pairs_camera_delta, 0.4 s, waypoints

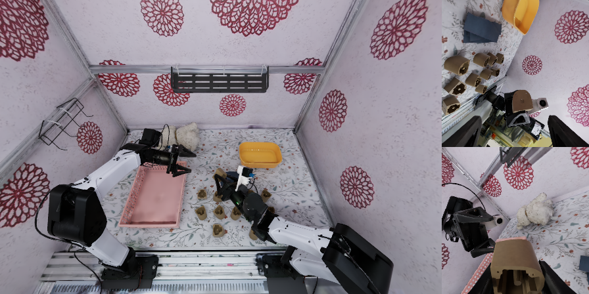R 2 121 663, -60 -62 51, 62 5 78, 44. L -128 68 697, 93 21 30, 33 -86 -39, 72. Camera 799, 0 -64 -77

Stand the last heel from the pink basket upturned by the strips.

R: position x=+39 y=+44 z=+11 rotation rx=-15.8 ry=+11.5 rz=-1.3 grip=-14 | L: position x=-43 y=-10 z=+13 rotation rx=-0.7 ry=-2.5 rz=-3.8 grip=+1
